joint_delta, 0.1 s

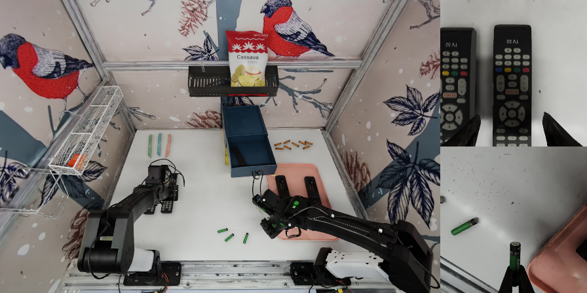R joints 52 71 44 -51 3 14, 149 -130 75, 15 13 -98, 60 -80 -1, 9. L joints -1 81 37 -18 0 -1, 311 296 42, 46 0 -89, -1 -100 0, 68. Camera -116 53 880, 64 1 -77, 0 -100 -1

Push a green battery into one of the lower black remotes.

R393452483448481455491 L500488516465500500501
